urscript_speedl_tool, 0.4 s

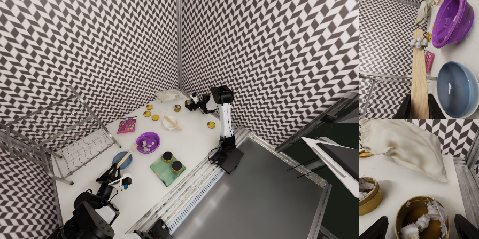R 84 739 805, -78 31 55, 58 1 81, 91. L -333 640 210, 7 9 99, 25 96 -10, 19. Camera 765, 0 77 64, 100 0 0

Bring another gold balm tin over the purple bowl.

speedl(in_tool([0.002, 0.001, -0.001, 0.00, 0.00, 0.00]), a=5) # right
rq_move(8) # right
speedl(in_tool([0.000, 0.000, 0.000, 0.00, 0.00, 0.00]), a=5) # left
rq_move(255) # left
